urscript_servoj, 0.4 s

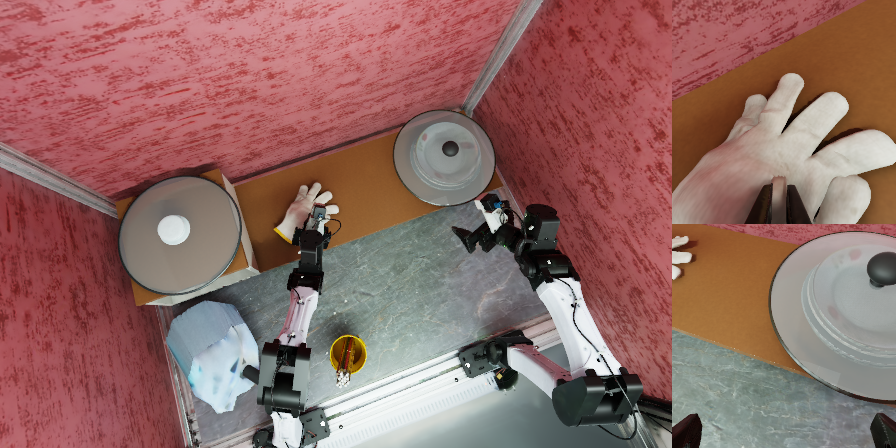R joints -17 75 53 -23 -30 -24, 364 -333 196, 74 27 -62, 34 -94 -1, 97. L joints -26 126 79 18 -9 12, 543 57 88, 84 -25 -48, -41 -87 -26, 9. Camera 250 77 1064, 25 -8 -97, -34 -94 -1
servoj([-0.3047, 1.3029, 0.9280, -0.4010, -0.5159, -0.4185]) # right
rq_move(5) # right
servoj([-0.4615, 2.1989, 1.3823, 0.3086, -0.1599, 0.2072]) # left
rq_move(232) # left

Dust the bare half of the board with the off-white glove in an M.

servoj([-0.5885, 2.0600, 1.1973, 0.2723, -0.2500, 0.1050]) # left
rq_move(255) # left
